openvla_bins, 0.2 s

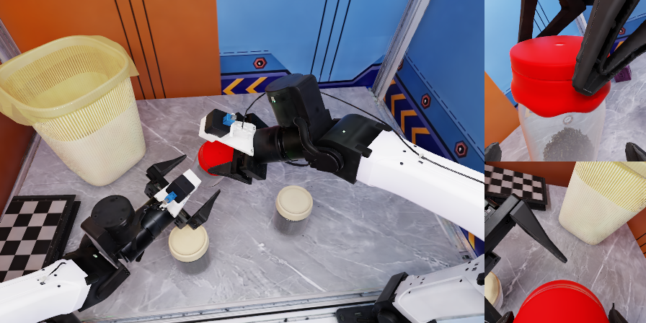R -45 -16 571, -84 10 53, 10 -94 33, 66. L -88 31 612, 62 -61 50, 70 72 1, 93. Camera 714, 1 -63 -78

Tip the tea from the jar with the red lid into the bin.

129 127 128 129 128 128 70 136 120 135 128 128 128 255
